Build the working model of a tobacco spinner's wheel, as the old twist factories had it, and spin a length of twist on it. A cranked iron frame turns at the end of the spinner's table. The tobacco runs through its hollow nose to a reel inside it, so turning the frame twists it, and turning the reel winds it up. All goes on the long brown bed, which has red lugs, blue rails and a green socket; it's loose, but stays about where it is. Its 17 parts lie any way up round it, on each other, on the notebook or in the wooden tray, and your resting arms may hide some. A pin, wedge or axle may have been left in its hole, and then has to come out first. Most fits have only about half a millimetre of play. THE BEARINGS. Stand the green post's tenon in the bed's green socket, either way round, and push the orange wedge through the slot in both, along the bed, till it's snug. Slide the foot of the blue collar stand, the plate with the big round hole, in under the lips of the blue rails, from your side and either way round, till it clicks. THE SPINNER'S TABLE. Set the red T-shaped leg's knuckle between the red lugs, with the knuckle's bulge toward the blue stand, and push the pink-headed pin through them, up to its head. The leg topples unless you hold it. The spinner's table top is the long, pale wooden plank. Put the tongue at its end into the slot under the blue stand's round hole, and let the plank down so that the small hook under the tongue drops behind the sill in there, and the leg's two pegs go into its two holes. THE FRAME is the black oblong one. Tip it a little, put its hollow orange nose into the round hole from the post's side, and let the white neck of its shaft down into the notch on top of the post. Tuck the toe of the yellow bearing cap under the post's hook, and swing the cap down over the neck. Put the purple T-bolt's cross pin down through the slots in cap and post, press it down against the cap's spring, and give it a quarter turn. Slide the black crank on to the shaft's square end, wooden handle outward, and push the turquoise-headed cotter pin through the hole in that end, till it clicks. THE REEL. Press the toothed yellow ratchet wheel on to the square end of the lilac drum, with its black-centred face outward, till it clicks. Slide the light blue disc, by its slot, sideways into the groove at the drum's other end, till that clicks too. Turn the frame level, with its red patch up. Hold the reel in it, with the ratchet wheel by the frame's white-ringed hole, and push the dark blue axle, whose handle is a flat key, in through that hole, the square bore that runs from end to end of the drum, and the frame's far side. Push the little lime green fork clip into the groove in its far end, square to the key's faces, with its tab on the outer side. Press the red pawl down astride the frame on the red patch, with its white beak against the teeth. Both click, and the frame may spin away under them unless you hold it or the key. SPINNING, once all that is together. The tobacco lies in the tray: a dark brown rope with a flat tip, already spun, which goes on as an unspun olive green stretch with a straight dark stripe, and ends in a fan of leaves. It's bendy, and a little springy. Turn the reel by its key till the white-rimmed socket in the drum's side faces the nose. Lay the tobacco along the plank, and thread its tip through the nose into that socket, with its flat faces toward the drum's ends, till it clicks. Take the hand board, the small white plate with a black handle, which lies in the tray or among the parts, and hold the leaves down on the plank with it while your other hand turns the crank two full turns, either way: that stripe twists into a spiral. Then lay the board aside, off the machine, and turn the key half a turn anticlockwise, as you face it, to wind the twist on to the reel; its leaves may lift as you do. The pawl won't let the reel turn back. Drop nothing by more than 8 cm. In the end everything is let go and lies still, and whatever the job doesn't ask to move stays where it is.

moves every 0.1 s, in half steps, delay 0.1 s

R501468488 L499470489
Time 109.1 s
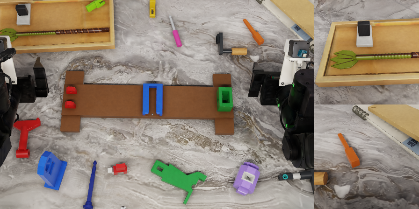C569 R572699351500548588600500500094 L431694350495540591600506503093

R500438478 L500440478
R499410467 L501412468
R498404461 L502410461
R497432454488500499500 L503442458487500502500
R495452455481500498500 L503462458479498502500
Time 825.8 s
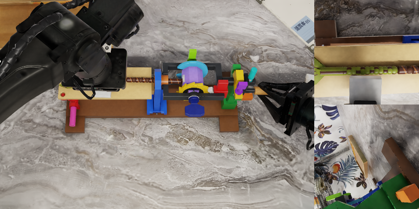C569 R558690333429536560501587450016 L483670328505597525600496496021

L527488491504492503490
L522488491504492503490
L528486493505494502490
L527488491505496502490
L520488494504496503490
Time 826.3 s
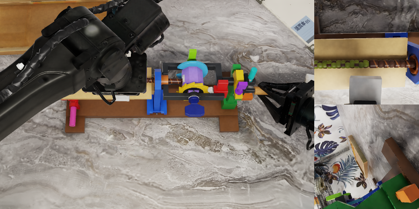C569 R558690333429536560501587450016 L490669326506597526600495497021

L516488496504494503490
L516488496504496503490
L514488493505496504490
L514488493505496504490
L509488495505496504490
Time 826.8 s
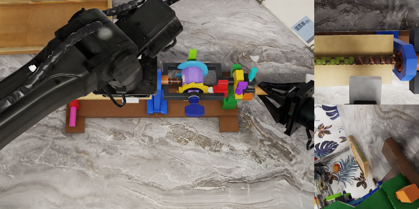C569 R558690333429536560501587450016 L494669325506596526600494497021

L504490498504496503490
L499492498504496503490
L497492499
L497492499
L497492499
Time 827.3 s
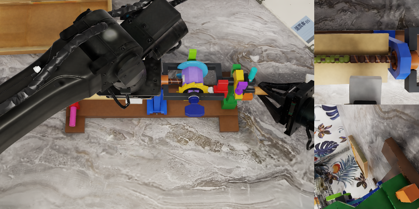C569 R558690333429536560501587450016 L495668325506596526600494498021

L497492499
L499492498
L500494500
L500496500
hold
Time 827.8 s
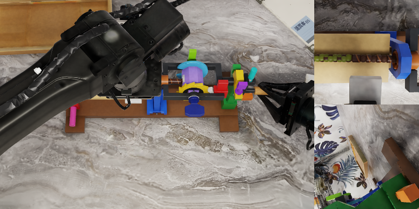C569 R558690333429536560501587450016 L495668325504596528600496499021

hold
hold
R500502500500502500520
R500504500500502500520
R502498504502500499512
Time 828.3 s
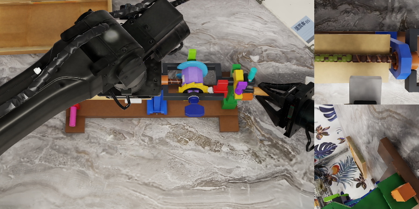C569 R558692332429537560501585447030 L495668325504596528600496499021

R502488513506500499500
R502488513506498499500
R502488513508498498500
R502488513508498498500
R502488513508498498500
R502488513508498498500
R501488511506498499500
R500488509506498499500
R499488507506498499500
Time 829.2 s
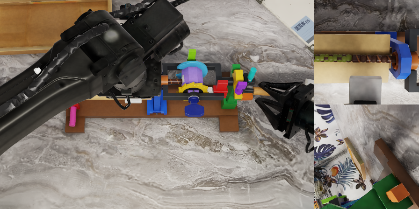C569 R558693332430538560500585447036 L495668325504596528600496499021

R498492505
R499494503
R499494503
R498494501
R498496501
R498496501
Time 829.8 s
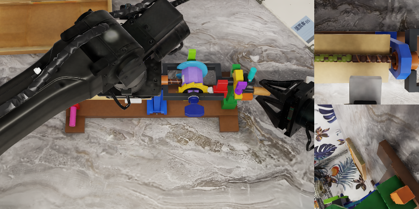C569 R558692333430537560501586448036 L495668325504596528600496499021

hold
hold
hold
R511492487 L476484501
R527484475 L449468501
R531482468 L439458500
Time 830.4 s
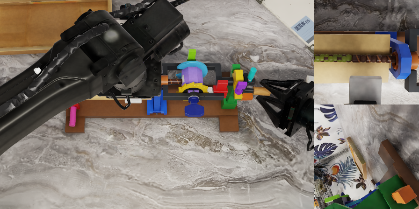C569 R559691333430537561501586449036 L494667325504596528600496499021

R525476469 L417468500498500501490
R513480469 L409490497496502505490
R510482468496496502500 L402512497492504506490
R507488474 L428516496491504505490
R495488478493498499500 L432514499494506501490
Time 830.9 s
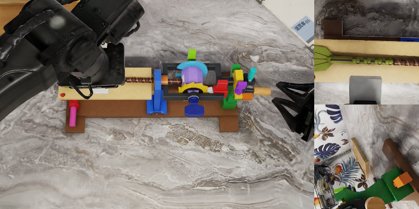C569 R565687329431536562501587451036 L479663327502596528600497502021

R486488482491498496500 L431510502496506500490
R485484483489498492500 L416512503496506500490
R489490488491500491500 L433506505
R486500487486502487500 L437510505499506498490
R482510482482506482500 L437516503497508499490
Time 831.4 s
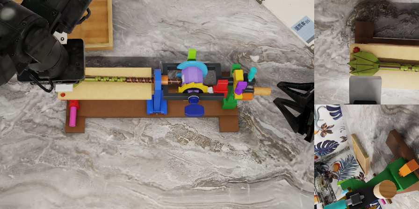C569 R564683327431539560505586449036 L462664329500597526600499503021

R477508481482506478500 L424522505497508499490
R488508486485508480500 L442516505
R491510487485512480500 L453530504499506498490
R490514485484514477500 L455544505501508497490
R483512484483514475500 L451556505498506496490
